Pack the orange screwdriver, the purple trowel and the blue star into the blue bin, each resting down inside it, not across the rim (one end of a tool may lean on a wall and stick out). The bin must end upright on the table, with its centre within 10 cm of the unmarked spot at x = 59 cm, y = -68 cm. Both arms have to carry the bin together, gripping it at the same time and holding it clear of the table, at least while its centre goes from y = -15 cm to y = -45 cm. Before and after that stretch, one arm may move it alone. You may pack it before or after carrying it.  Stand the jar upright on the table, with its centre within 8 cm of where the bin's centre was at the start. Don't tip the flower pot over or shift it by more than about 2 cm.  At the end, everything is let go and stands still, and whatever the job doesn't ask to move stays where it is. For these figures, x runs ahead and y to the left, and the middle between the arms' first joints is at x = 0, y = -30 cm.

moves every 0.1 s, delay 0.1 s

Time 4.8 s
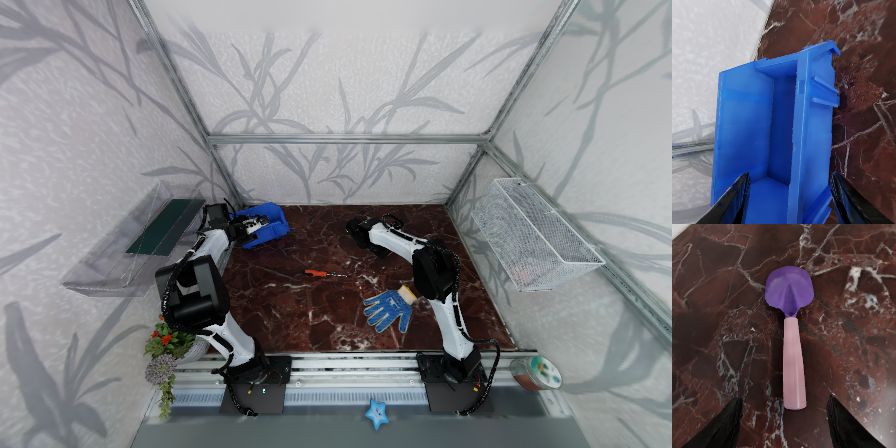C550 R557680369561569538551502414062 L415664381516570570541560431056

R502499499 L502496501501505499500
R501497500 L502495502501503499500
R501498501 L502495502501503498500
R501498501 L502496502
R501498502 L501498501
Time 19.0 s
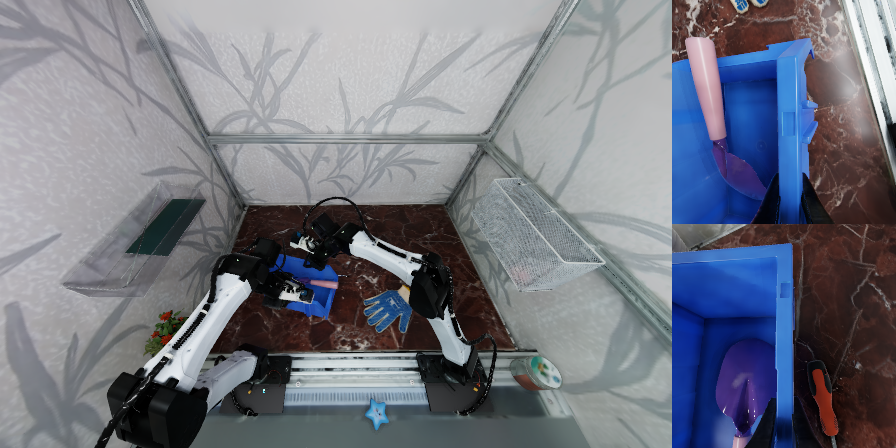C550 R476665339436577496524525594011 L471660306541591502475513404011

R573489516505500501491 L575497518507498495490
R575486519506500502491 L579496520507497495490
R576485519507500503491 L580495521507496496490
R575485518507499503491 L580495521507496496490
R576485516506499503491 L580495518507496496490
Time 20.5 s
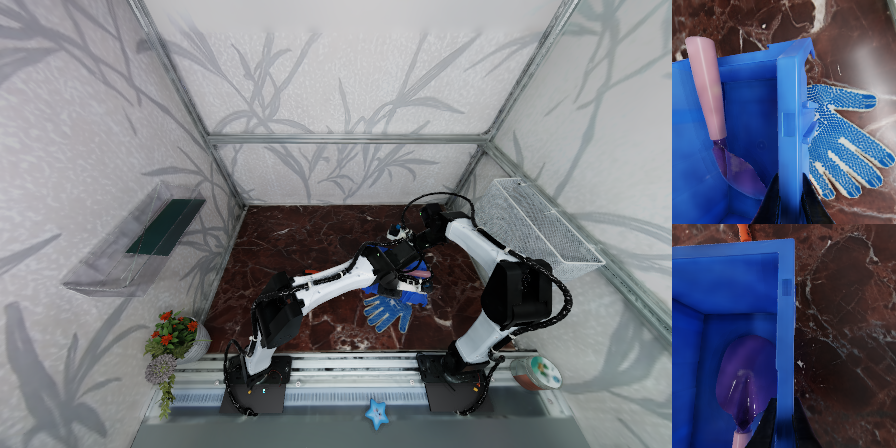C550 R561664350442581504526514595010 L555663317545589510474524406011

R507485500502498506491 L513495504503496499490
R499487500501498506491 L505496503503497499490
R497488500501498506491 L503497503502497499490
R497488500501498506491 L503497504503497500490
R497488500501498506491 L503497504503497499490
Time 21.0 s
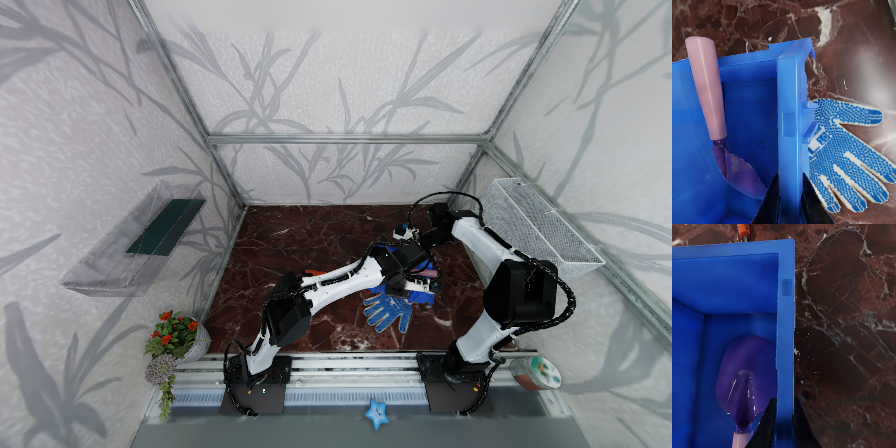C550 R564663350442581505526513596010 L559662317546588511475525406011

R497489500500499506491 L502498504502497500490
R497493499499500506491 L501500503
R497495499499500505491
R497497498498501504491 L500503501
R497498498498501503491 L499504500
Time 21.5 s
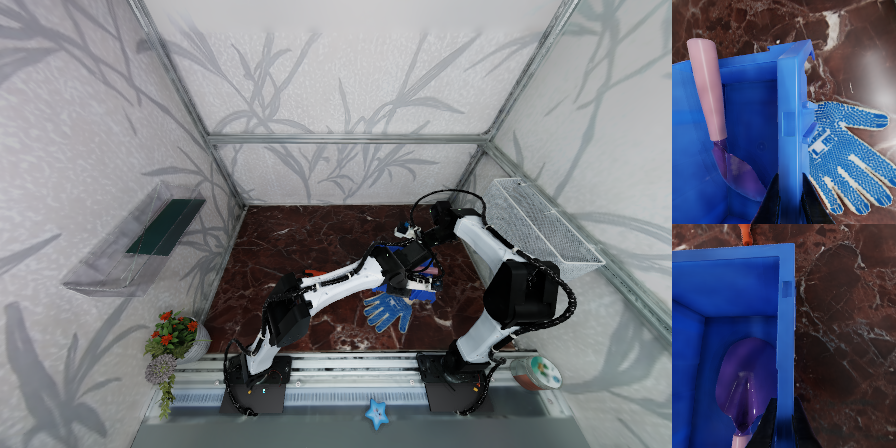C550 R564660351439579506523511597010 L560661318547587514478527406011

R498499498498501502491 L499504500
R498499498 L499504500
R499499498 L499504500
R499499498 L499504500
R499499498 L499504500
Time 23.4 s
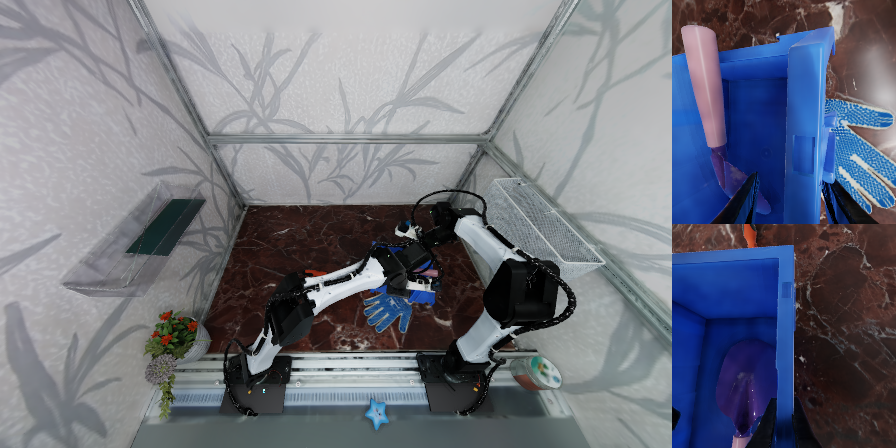C550 R563660350436577503526518595010 L560663318545588515478527406045

R502502505506497497491 L500494498
R503503505505497497491 L495481497497501499500
R503503503504498497491 L490467497494501500500
R503503502503498498491 L480446496489501501500
R503503501 L473432496485501501500
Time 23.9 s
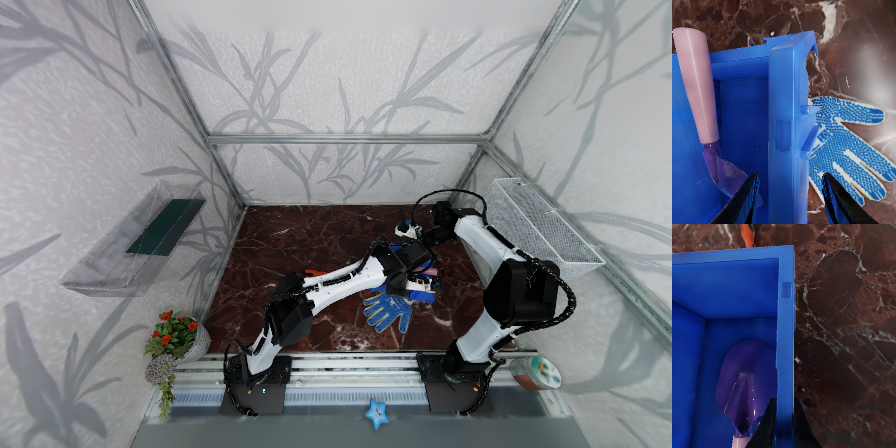C550 R564659351436577505525514596010 L559659317544589512477524406045

R512503511501504498491 L452453501486493501505
R521503522500510498491 L434485501487486502505
R538503541500521499491 L414514501489477502509
R551503556500531499491 L415507508495470494507
R557503560500539499491 L421493519503465486510
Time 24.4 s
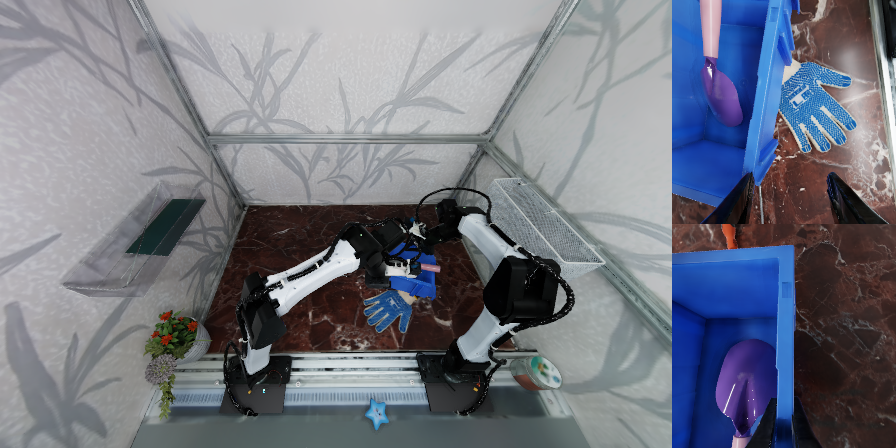C550 R571660357438578512534512593010 L536650317540591506492510401053

R558503559500544500491 L426487528508463482507
R554501554500546500491 L427490532509462483510
R553500553501548500491 L425496532508462485507
R552500551502549500491 L424499531507462486510
R552500551502550500491 L422501529507462487507
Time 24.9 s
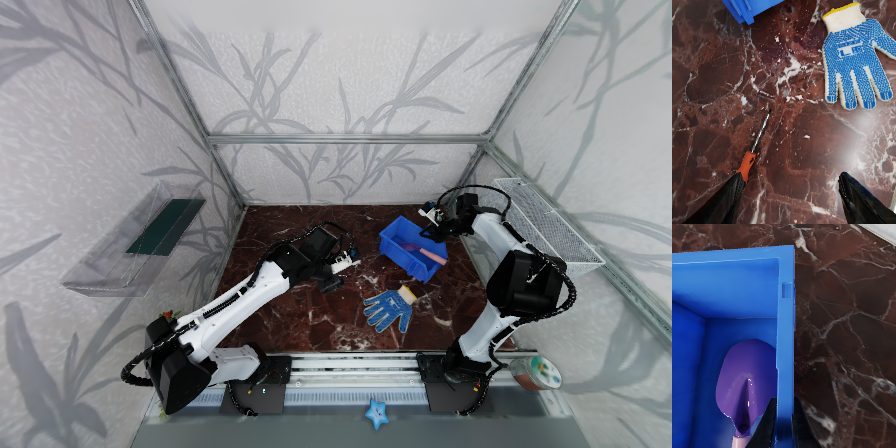C550 R592661375455579540576511564010 L500651323544584531541512409069

R553502551503551500491 L420500528507463487510
R554502552503552499491 L420501527506464488507
R555497557505550499491 L421501525506466488510
R555489563507549498491 L424502523506468488507
R547494559509539497491 L435501520506473489508
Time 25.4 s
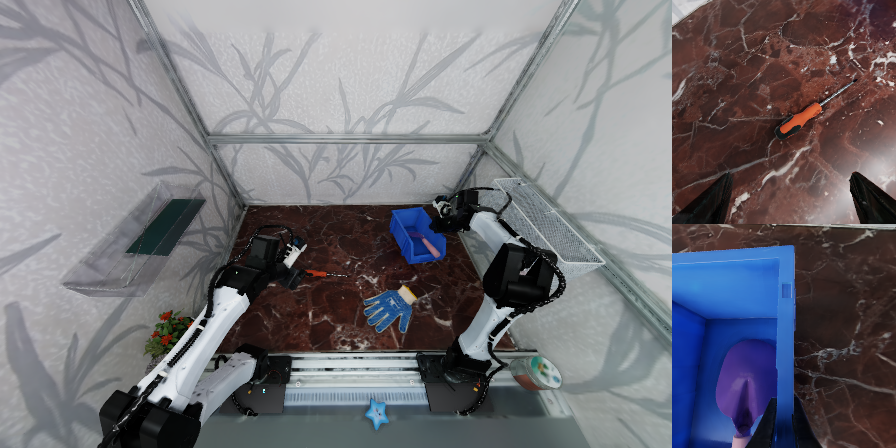C550 R608667388484583553599511512010 L464655332530577556583509444084

R539502550510531497491 L447499518506478490500
R527512532508520498491 L461497515506484491505
R518516523508513498491 L468497514506487492500
R513509521510508498491 L481497510504493495500
R510510517509506498491 L493497508503497496500
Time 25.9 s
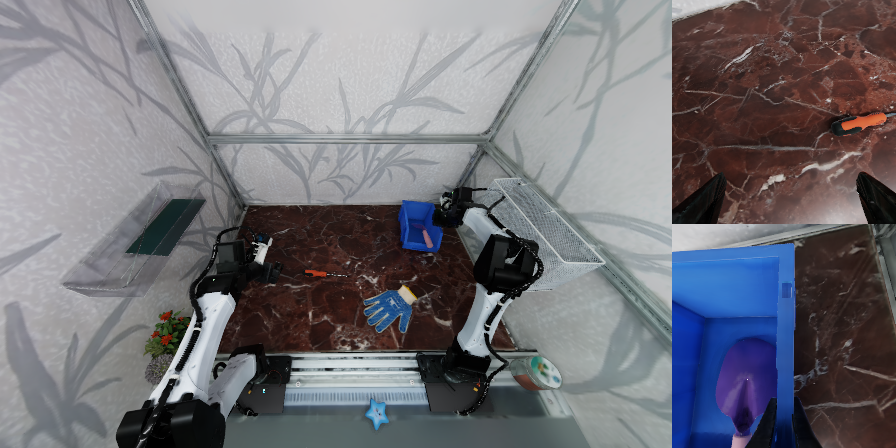C550 R617673399501583556598509485010 L442657337517573566596502473092

R509508514507505498537 L500496506503500497500
R508506512505505498537 L501496505503501498500
R507504511505504498527 L501497505502501498500
R507505509504504498500 L501497504
R507505508503504497500 L500498504
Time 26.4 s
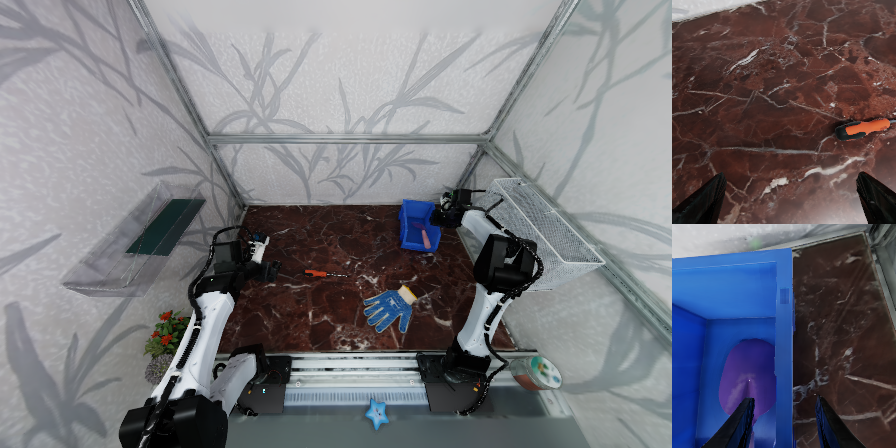C550 R618674401502580560598510484046 L442657338518572568597501474092

R507506507502503497500 L500498503
R507506506502503498500 L500498502
R505494496501502498500 L500498501
R502481486
R499457478
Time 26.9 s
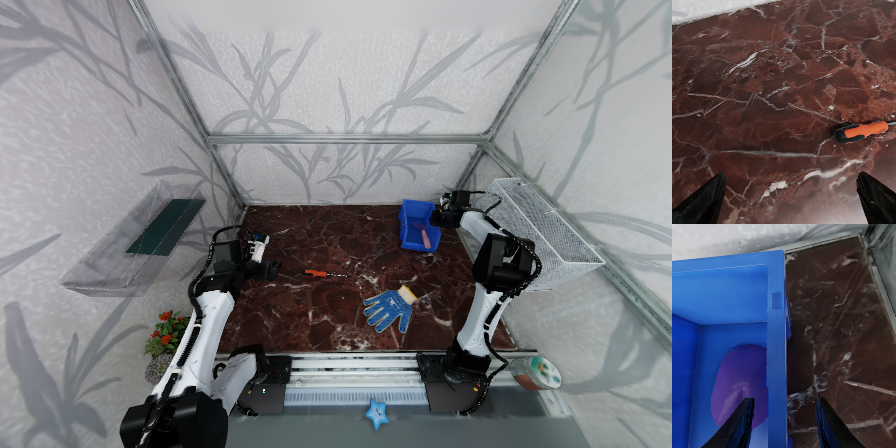C550 R619676401504580560598509482046 L442656338519571568596500474092

R498431474503500499500
R487423475505496499500
R477431475505491498500
R453460471503482498500
R432486466500473498500
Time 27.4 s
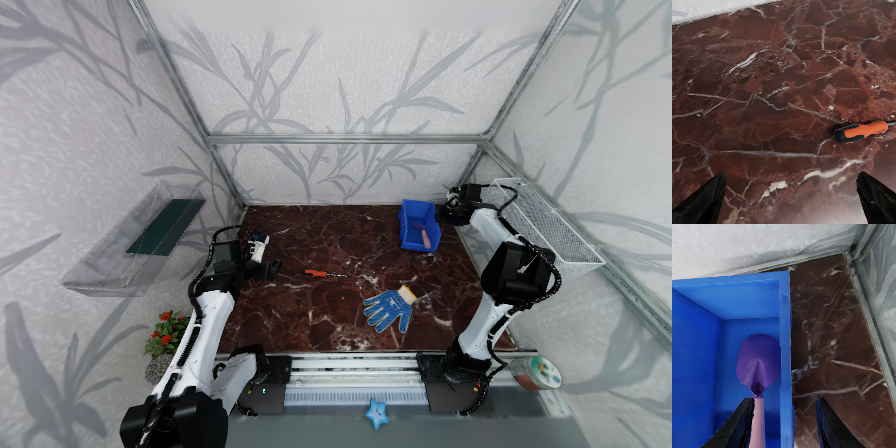C550 R616660394504578563598509483046 L442656338519571568596500474092

R413502462499466499500
R409500466502462499500
R411493469505462499506
R412489470508462499506
R412489470508462500505
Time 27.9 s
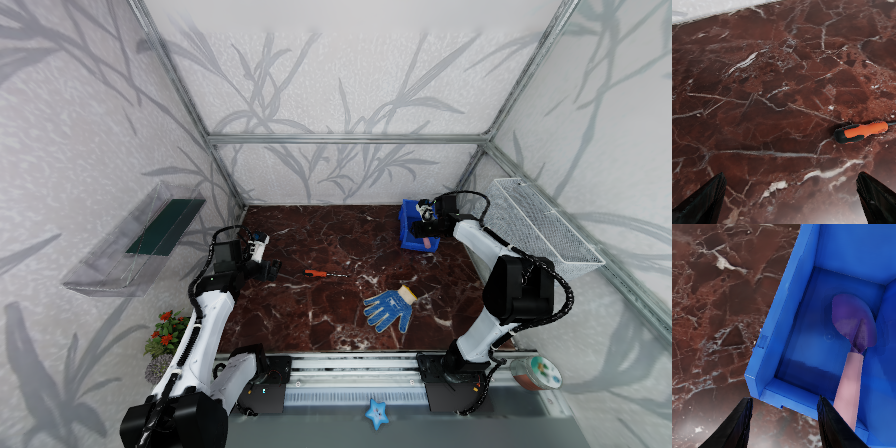C550 R584666380481582554597508523050 L442656338519571568596500474092

R412491468507461500500
R413493468507462500500
R413494467506462501500
R414496465506462501500
R414498466505462501500
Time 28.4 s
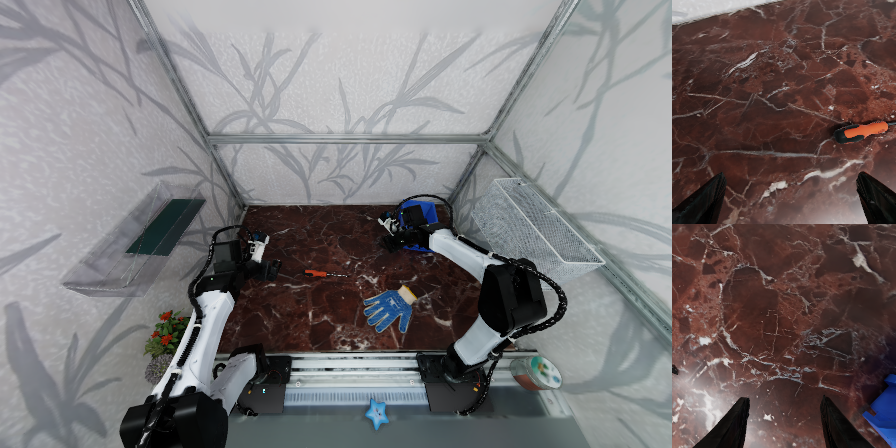C550 R549669367458581542576505565053 L442656338519571568596500474092

R415504466504462501505
R414507467502462500505
R415507468502463501500
R416506467503463501500
R430511468501467501500
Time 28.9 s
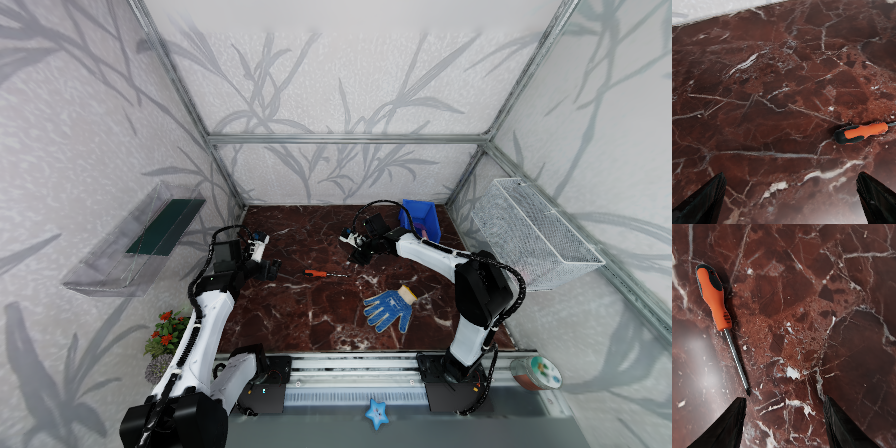C550 R514674355444580521538502592057 L442656338519571568596500474092

R442516470500470500500
R462514477499477500500
R473509482499482500500
R486500487499488501500
R492494491499492501500
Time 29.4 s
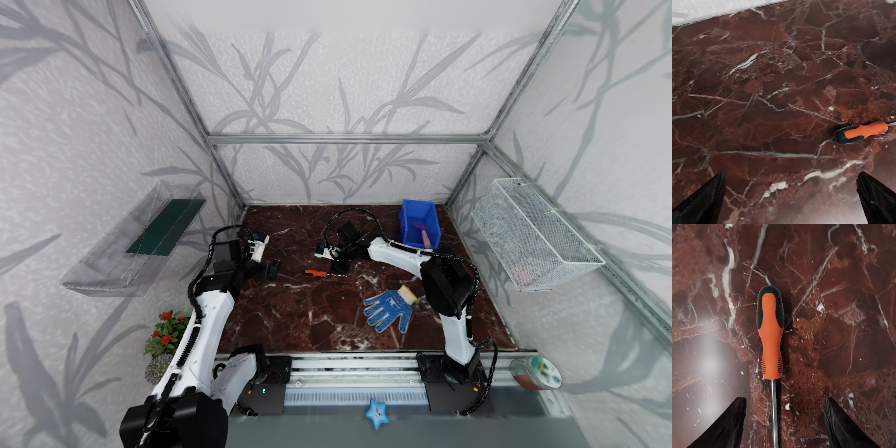C550 R495682347441581505510501599057 L442656338519571568596500474092

R496492491499494501500
R496492492498495501500
R496493492498495501500
R496493492498495501500
R497494492498496501500
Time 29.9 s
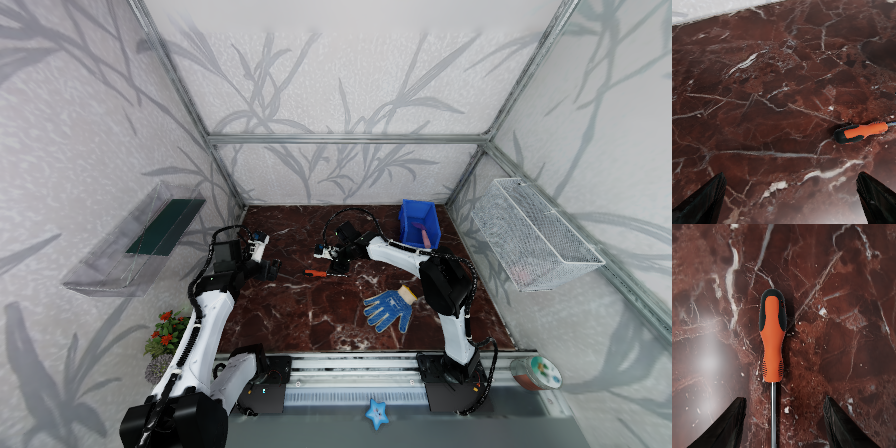C550 R494681347441580504507500600057 L442656338519571568596500474092

R499498493498498501500
R500499496
hold
hold
hold
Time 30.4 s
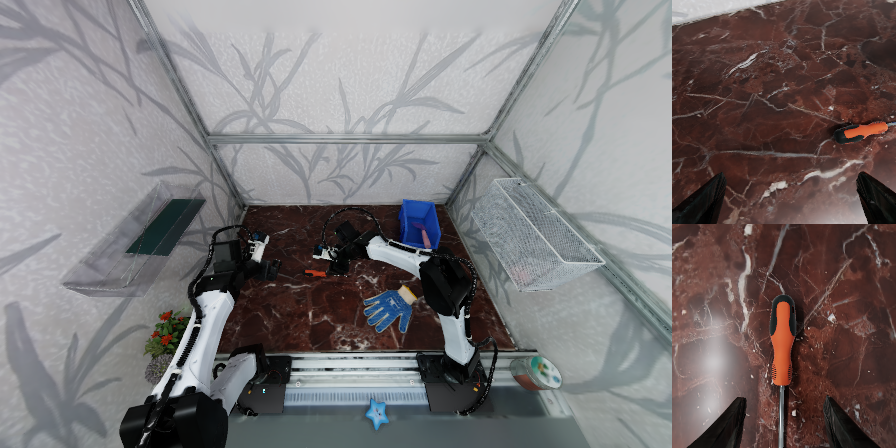C550 R493681345440580501504502600057 L442656338519571568596500474092

hold
R494506500
R487514499500502500500
R482524498
R479534500500504500500
R485535503501504499500
R491533507502505499500
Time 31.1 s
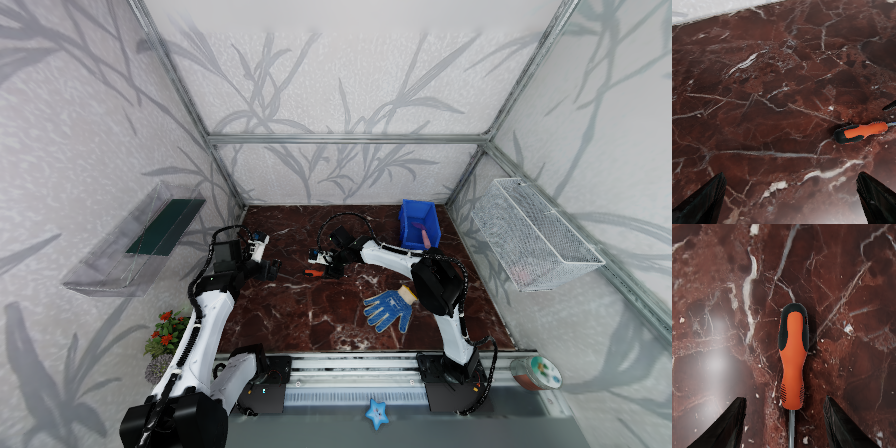C550 R488686343439580499502504600057 L442656338519571568596500474092

R496527508502504499500
R498524509502504499500
R499518507502504499481
R500514506502503499481
R501511505502503499489
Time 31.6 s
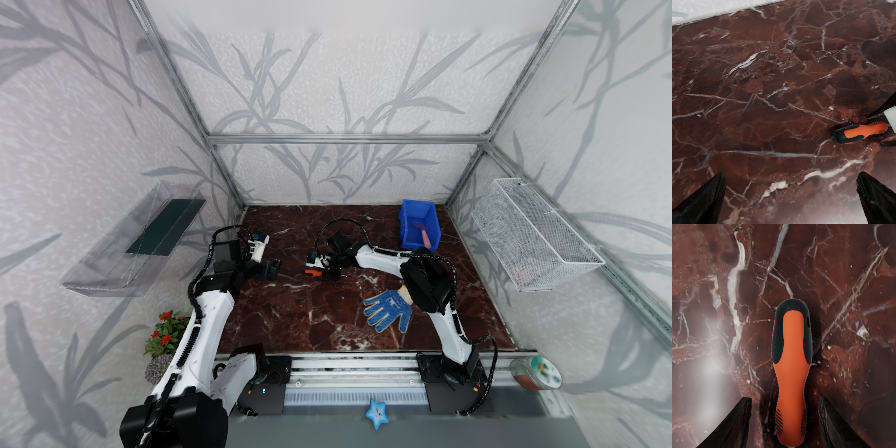C550 R486693344439579500504503600044 L442656338519571568596500474092

R501510505501503499500
R502510504501503498500
R502511503501503498500
R502510502500502498462
R502507501500502499462
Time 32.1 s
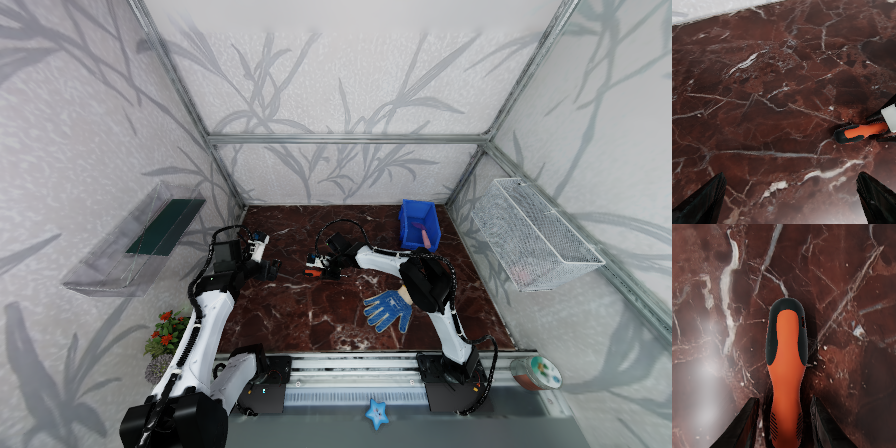C550 R486695344439579502505502600030 L442656338519571568596500474092

R501502501500501499480
R501502501500501499480
R501502501500501499480
R501489501
R502476501
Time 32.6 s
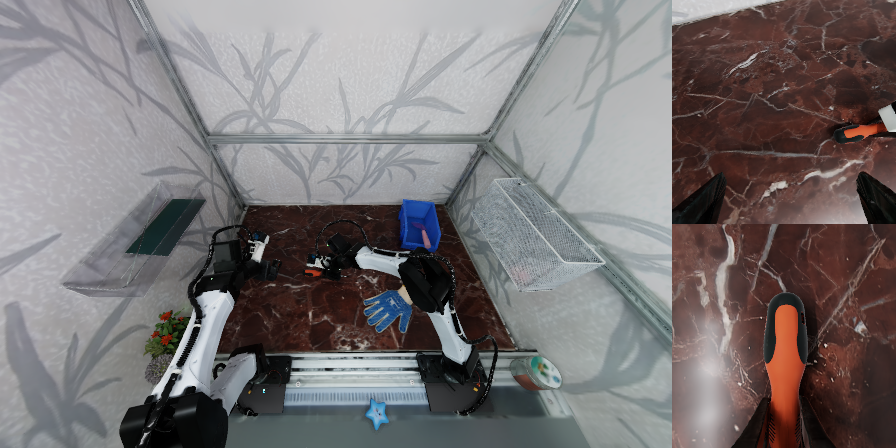C550 R486695345439580502506502600022 L442656338519571568596500474092

R513452507500510501490
R525428513499518503490
R543413522500527505490
R554405532501532509490
R567419538501535509490
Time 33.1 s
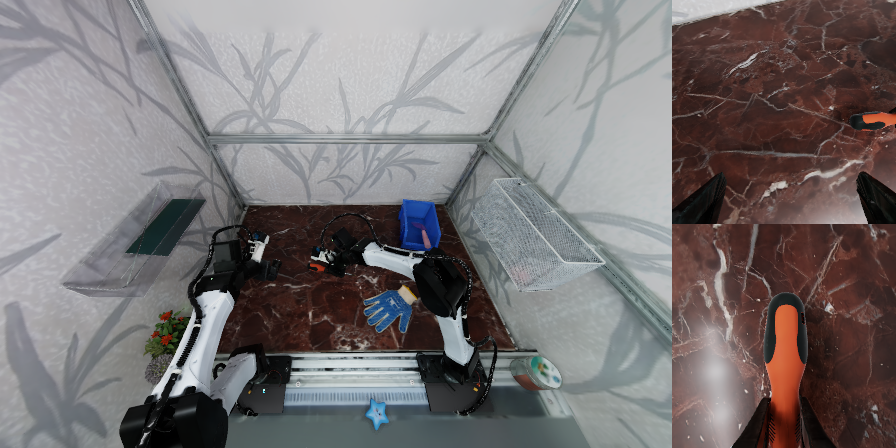C550 R494683347442581510523504597022 L442656338519571568596500474092

R575437539499535508490
R578452536498534507490
R578457534498533507490
R577457534499532508490
R577456535501532508490
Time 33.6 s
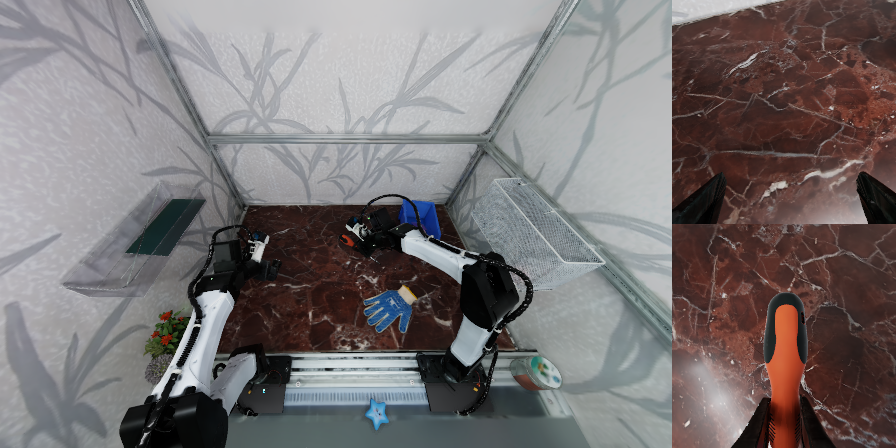C550 R525667363448578535565509576022 L442656338519571568596500474092

R578461535502532508490
R579467534502532508490
R579473533502531508490
R579475534502531507490
R578476536503531507490
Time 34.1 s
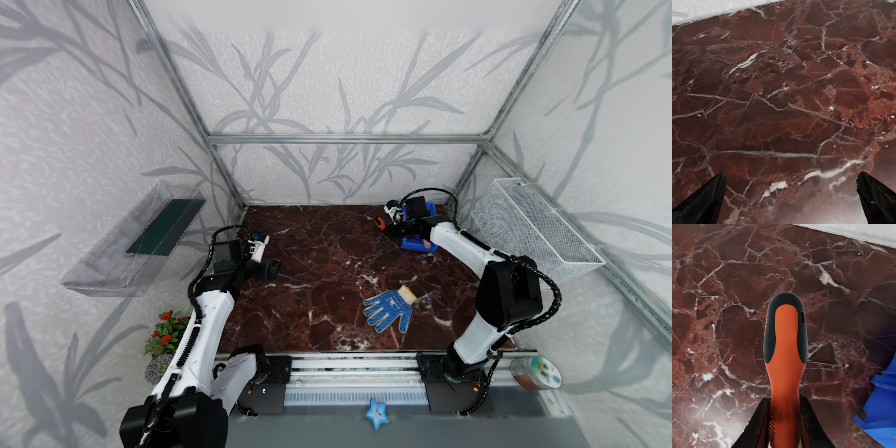C550 R558663378464577552590515540022 L442656338519571568596500474092

R576476539504531507490
R567478538504528506490
R560481535504525505490
R544481526504518504490
R532479520504513503490
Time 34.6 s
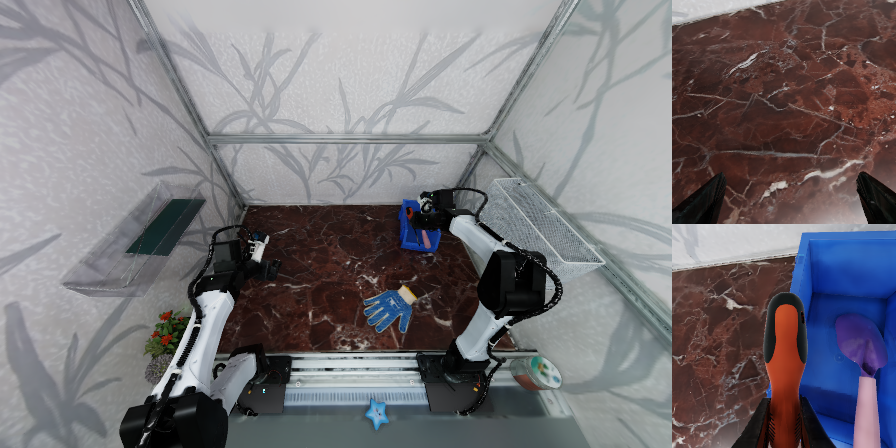C550 R587662390483577562598521502022 L442656338519571568596500474092

R517479513505507502490
R509478509505503501490
R504479506505501501490
R503479506505500501490
R503479507505500500490
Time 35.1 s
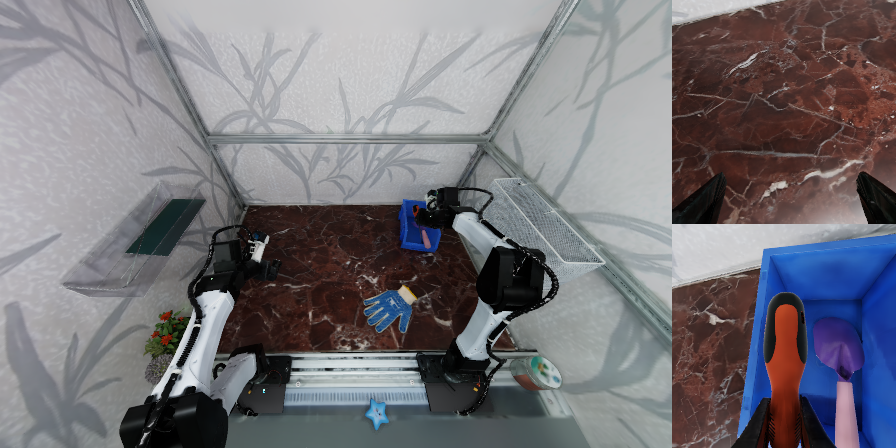C550 R592662392487577562597522493022 L442656338519571568596500474092

R503479507506500500490
R503481506505500500490
R502487503504500500490
R501489502503500500490
R499490502
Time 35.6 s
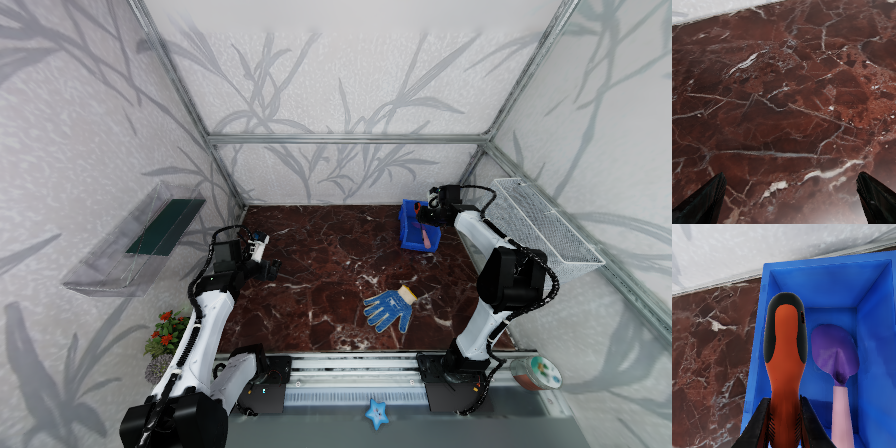C550 R593659394487576564597522493022 L442656338519571568596500474092

R499491501
R499492501
R499494500
R499494500
R499494500
R499495500
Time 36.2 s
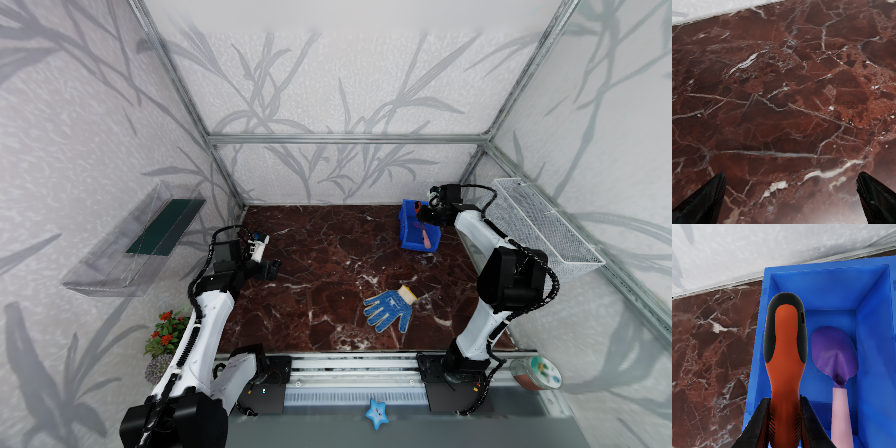C550 R593658394487575565597522493022 L442656338519571568596500474092

R499496500
R499498500
hold
hold
hold
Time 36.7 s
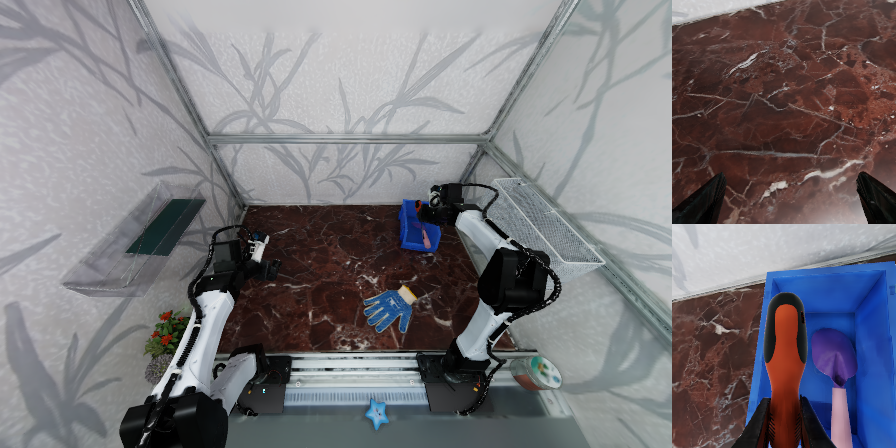C550 R593657394487574566597523493022 L442656338519571568596500474092

R499513501495499501490
R499525502489499502490
R498546504480499504490
R499571503471499505490
R500587498468499505490
R501589491468500504490
R502572490476500503490
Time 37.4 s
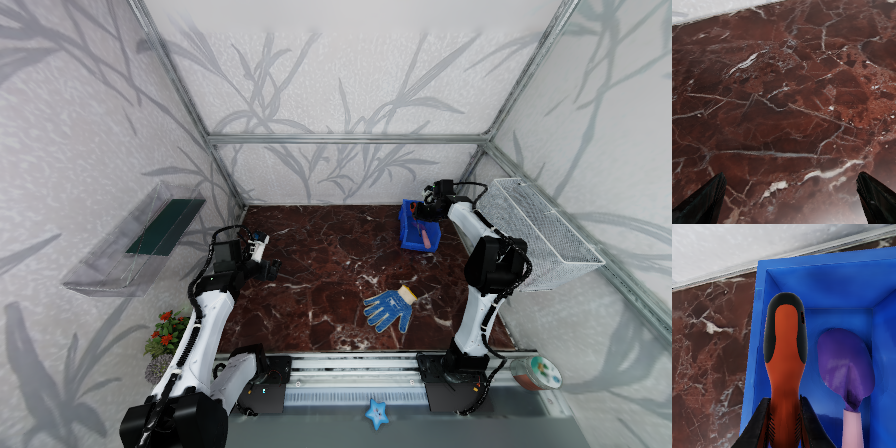C550 R592668401483583553596525491022 L442656338519571568596500474092

R502556495484500502490
R502545497489500502490
R503541499492500501490
R502536497492500501514
R502530495493500501514
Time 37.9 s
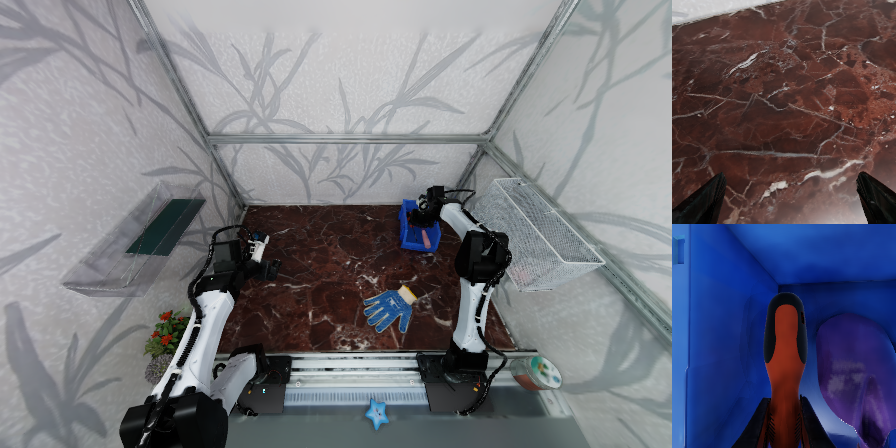C550 R592681402482588544596525488022 L442656338519571568596500474092

R502525494493500501512
R502525493493500500500
R502526492493500500500
R502527491492500500500
R502513489492500500500
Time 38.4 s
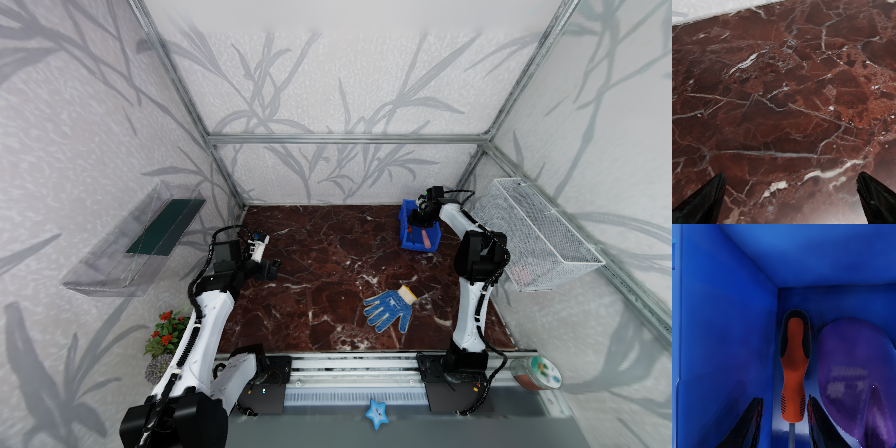C550 R592682403482588544596526489034 L442656338519571568596500474092

R501494488494500500500
R499460484503500499500
R497434482513500498500
R496414475522499496500
R495400479531499494500
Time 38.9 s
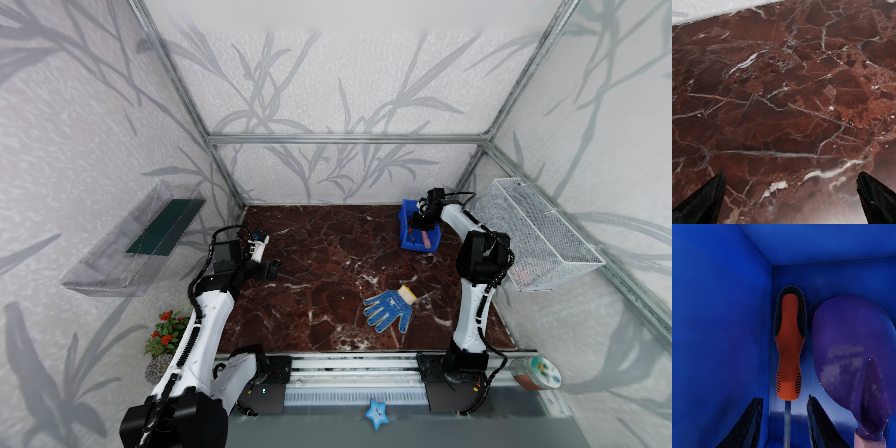C550 R592679397482589542596526487034 L442656338519571568596500474092

R488418473528497493500
R480446464521494491500
R468478447510490490505
R463496435504488488505
R462499428503486487506
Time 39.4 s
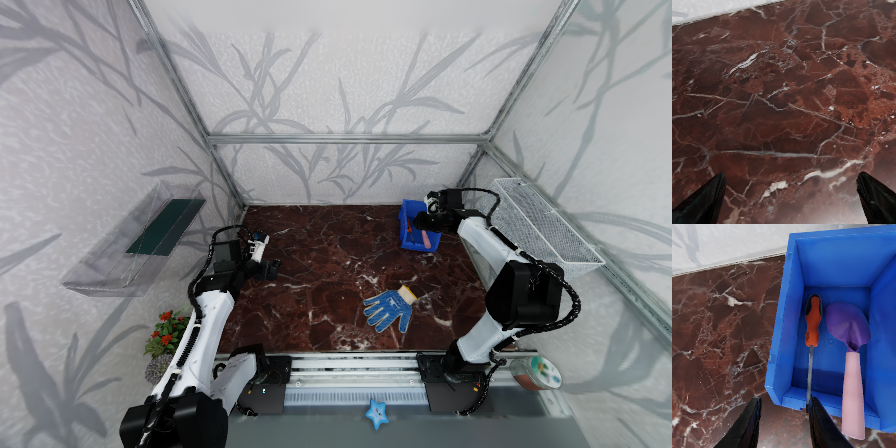C550 R585657380483578560598521500037 L442656338519571568596500474092

R463496426504486487500
R465496426504485488500
R466499425503484489500
R468506423501482489506
R470512420499481490506
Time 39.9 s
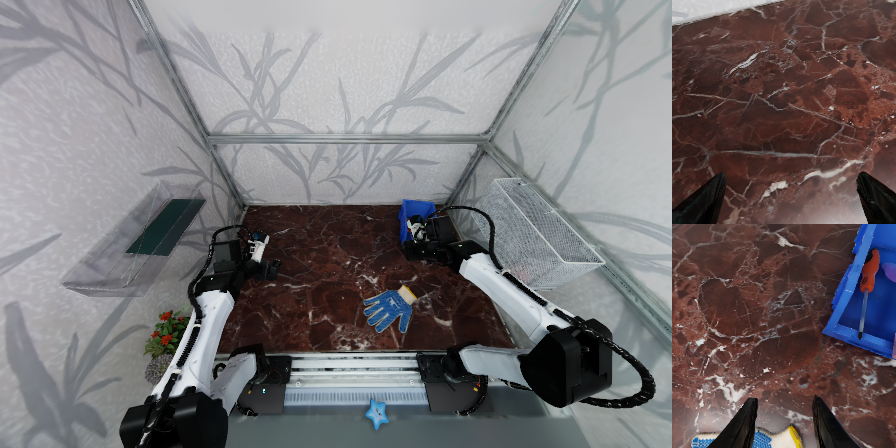C550 R567656349477578558596510525043 L442656338519571568596500474092

R472516418498478490506
R473518417498476491500
R475520417498474492500
R476522418498472493500
R477523419498472493506
